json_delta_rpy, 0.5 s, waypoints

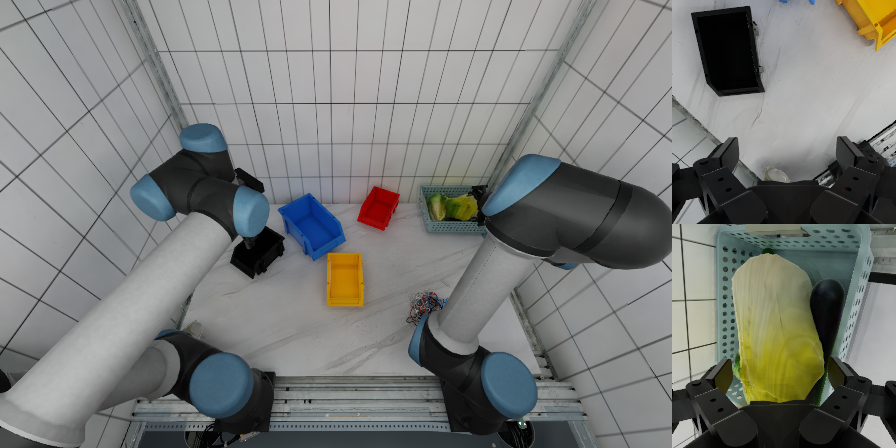R 606 -450 135, 61 9 -78, -77 -14 -62, 85. L 325 314 320, -2 2 -100, -65 -76 0, 85. Camera -133 56 898, 65 0 -76, 0 -100 -1

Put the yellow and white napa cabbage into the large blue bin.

{"right": {"position": {"x": 10.4, "y": 1.1, "z": -10.8}, "rotation": {"roll": -0.5, "pitch": 0.5, "yaw": 0.0}, "grip": 0.51}}
